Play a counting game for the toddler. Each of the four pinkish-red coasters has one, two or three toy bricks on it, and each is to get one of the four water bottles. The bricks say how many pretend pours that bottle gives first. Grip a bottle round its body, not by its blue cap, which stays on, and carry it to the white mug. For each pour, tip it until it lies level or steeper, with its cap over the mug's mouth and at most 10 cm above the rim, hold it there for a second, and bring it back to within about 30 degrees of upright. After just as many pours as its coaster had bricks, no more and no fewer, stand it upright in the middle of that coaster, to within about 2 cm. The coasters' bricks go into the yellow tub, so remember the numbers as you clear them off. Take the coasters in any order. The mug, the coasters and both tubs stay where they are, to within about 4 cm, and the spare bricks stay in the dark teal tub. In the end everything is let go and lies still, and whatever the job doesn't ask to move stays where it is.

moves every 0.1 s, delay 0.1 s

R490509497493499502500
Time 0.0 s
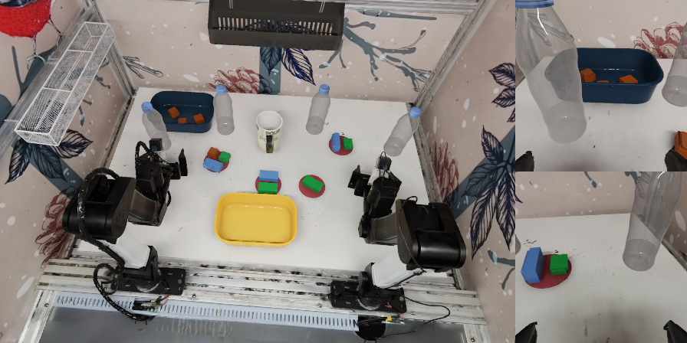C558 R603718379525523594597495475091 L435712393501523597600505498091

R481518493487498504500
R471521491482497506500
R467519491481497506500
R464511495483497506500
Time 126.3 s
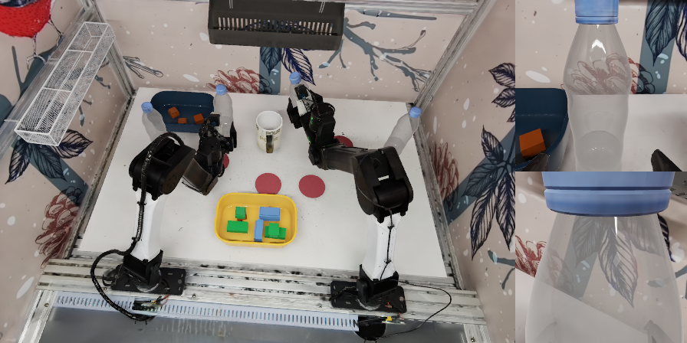C558 R544688436475501597588457523063 L476712423510507599599503490071

R500503500517498433490
R500503500519498427490
R500502500519497426490
R499502500519497426490
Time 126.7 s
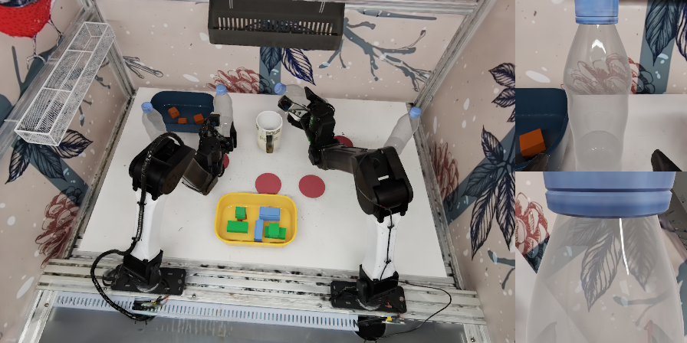C558 R544685436473504596541410515063 L476712423510507599599503490071

R499502500517498436490
R499502500514498447490
R500502500509499465490
R500502500505499479490
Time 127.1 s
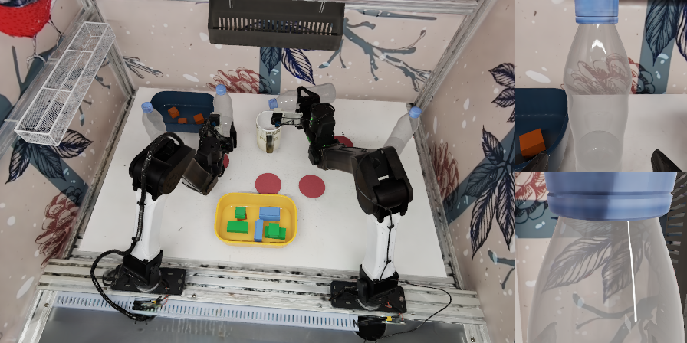C558 R542683436473507596487401504063 L476712423510507599599503490071

R500502500503500489490
R500501500501500494490
R500501500500500497490
hold
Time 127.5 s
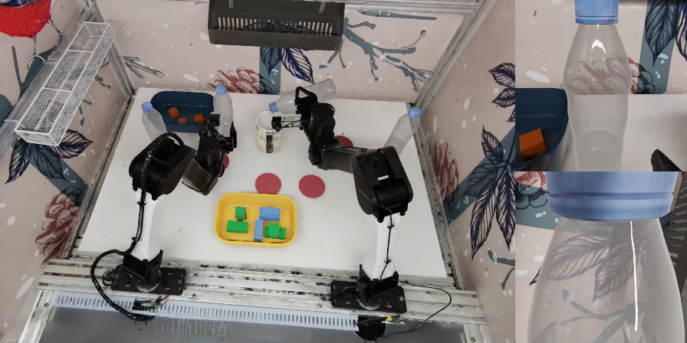C558 R541683436473508596479402502063 L476712423510507599599503490071

hold
hold
hold
hold
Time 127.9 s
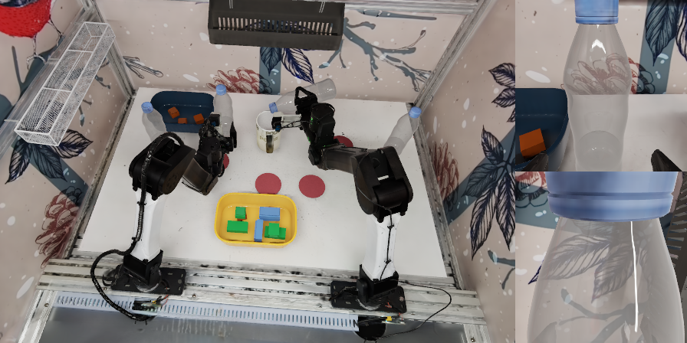C558 R541683436473508596478403502063 L476712423510507599599503490071

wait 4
R500501500497500511490
R500501500494501522490
R500501500489501541490
R500501500485502556490
R499501500482502567490
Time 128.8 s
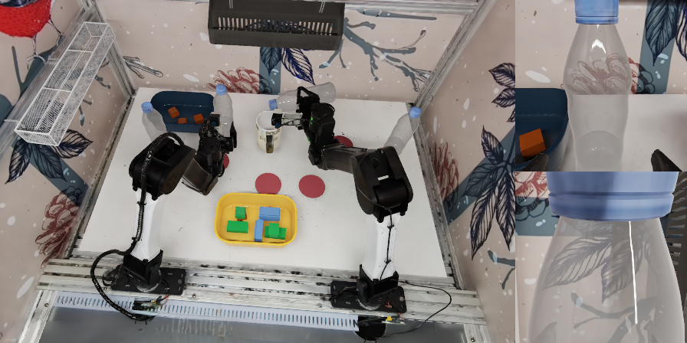C558 R542684436473506596506401508063 L476712423510507599599503490071

R499501500480503574490
R499501500480503576490
R499501500480503576490
R499501500483502564490
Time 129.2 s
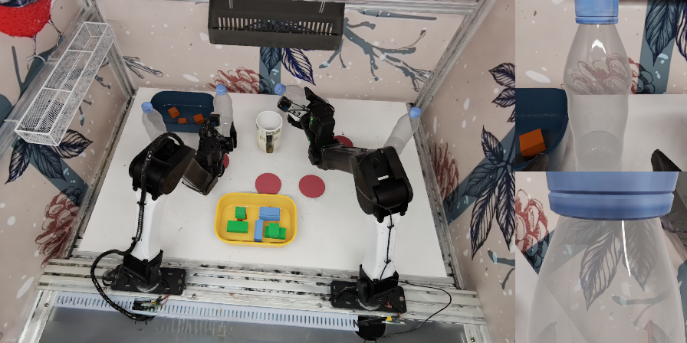C558 R544687436474502597569430520063 L476712423510507599599503490071

R499501500486501552490
R499501500491501536490
R499501500494500523490
R499500500499500503490
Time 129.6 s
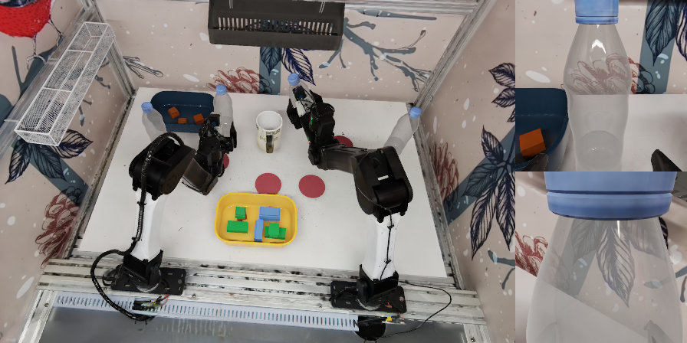C558 R544689436476501597591465522063 L476712423510507599599503490071

R499501500504499487490
R499501500509498464490
R499501500514497447490
R499501500517497435490
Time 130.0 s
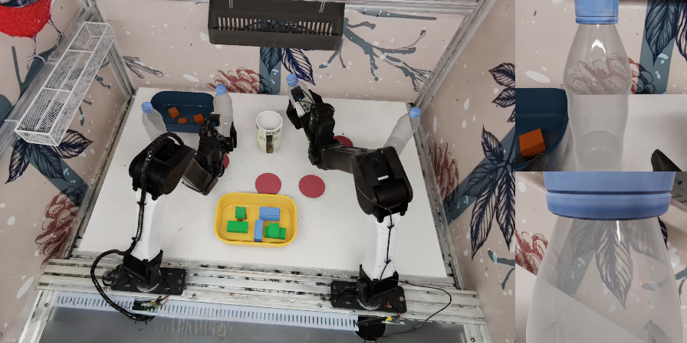C558 R544688436475502597580444521063 L476712423510507599599503490071

R499500500519497428490
R499501500520497426490
R499501500520497426490
R499500500517497436490
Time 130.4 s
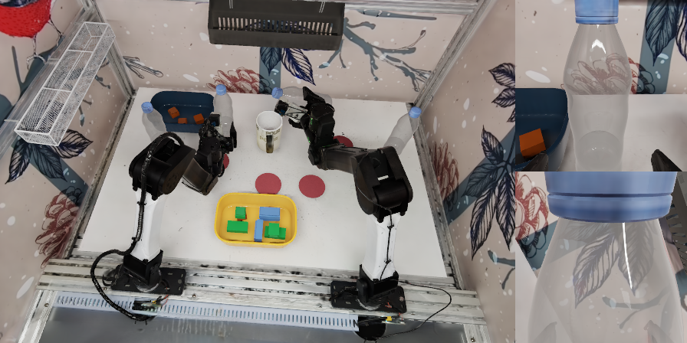C558 R543685436473505596524404512063 L476712423510507599599503490071

R499501500514497447490
R499501500509498465490
R499500500506499479490
R499501500503499489490
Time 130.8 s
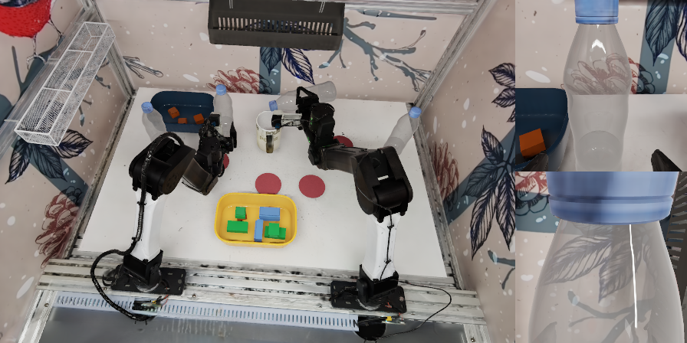C558 R541684436474508596483402503063 L476712423510507599599503490071

R499501500502499494490
R499500500501499497490
hold
hold
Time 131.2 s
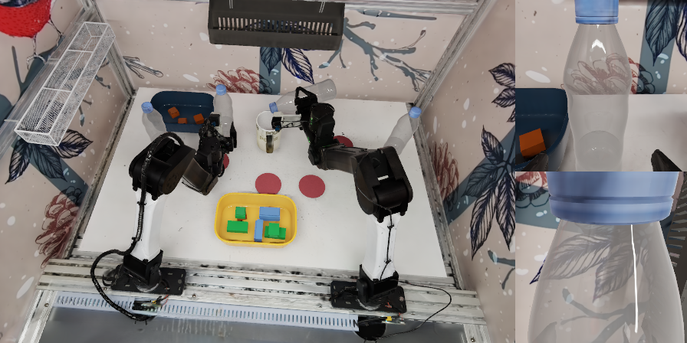C558 R541683436474508596478402502063 L476712423510507599599503490071

hold
hold
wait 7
R500500500497500511490
R500500500494501522490
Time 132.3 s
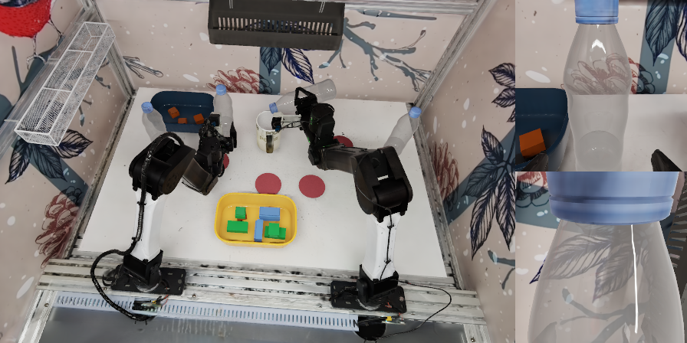C558 R541684436473508596479402502063 L476712423510507599599503490071

R501500500489502541490
R501500500485503556490
R501500500482503567490
R501500500480503574490
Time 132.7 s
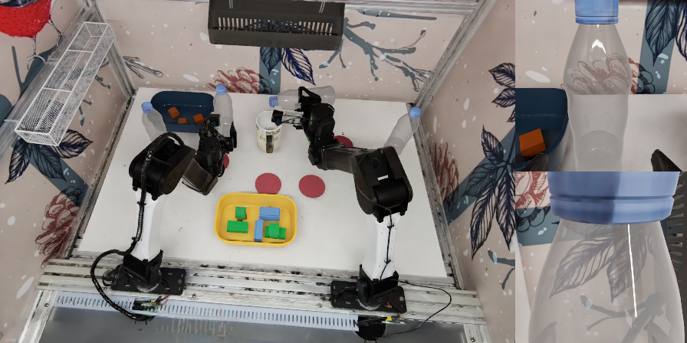C558 R543685436473505596522403512063 L476712423510507599599503490071

R501500500480503575490
R501500500480503575490
R501500500483503565490
R500500500485502555490
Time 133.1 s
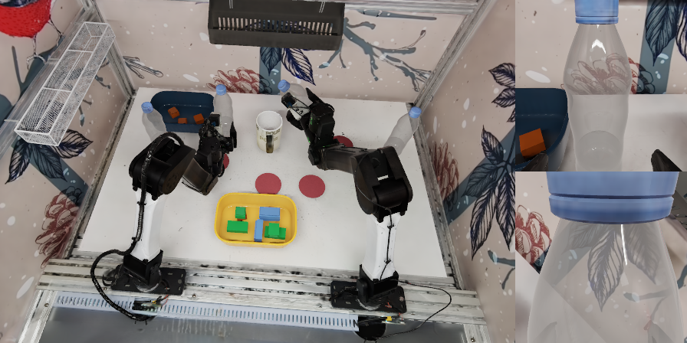C558 R544688436475502597579442522063 L476712423510507599599503490071

R510499498491501539490
R520498496496499527490
R532502494498499519490
R543501493500501515490
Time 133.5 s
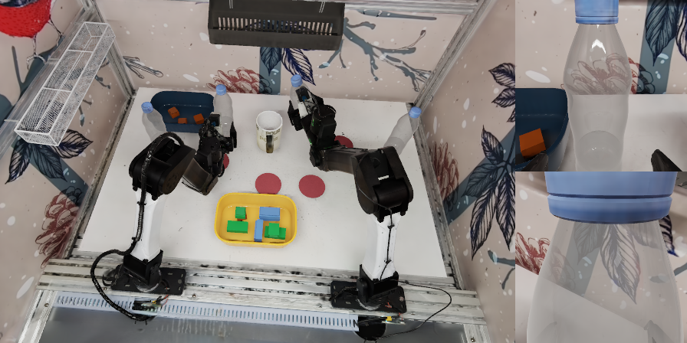C558 R548694435475502597592471525063 L476712423510507599599503490071

R539494493502502513490
R536488492504502512490
R535484492505502511490
R537484492505502511490
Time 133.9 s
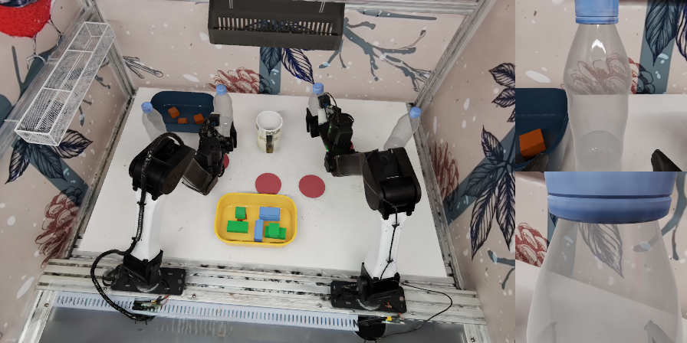C558 R562701433479505598596481521063 L476712423510507599599503490071

R527480493505501509490
R529479494506502509490
R530481493506502509490
R535485491505502510490
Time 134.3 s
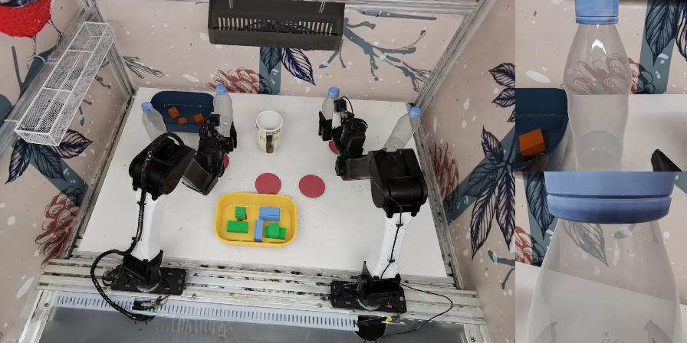C558 R572704431482504598598488518063 L476712423510507599599503490071

R527484493505502508490
R528489494505503507490
R524493494506502507490
R523499493505502507490
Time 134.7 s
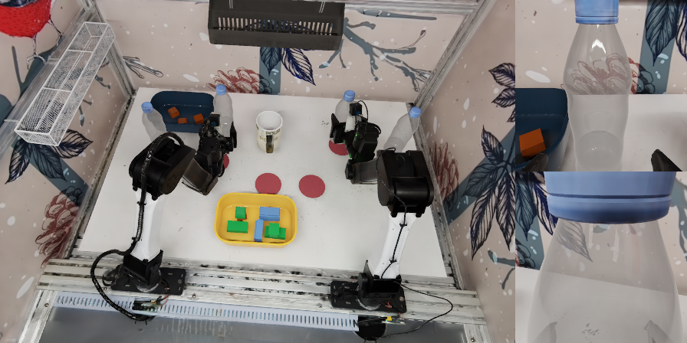C558 R582705429486502599599494514063 L476712423510507599599503490071

R517501495504501505490
R511509497502501504490
R503511498
R501513497
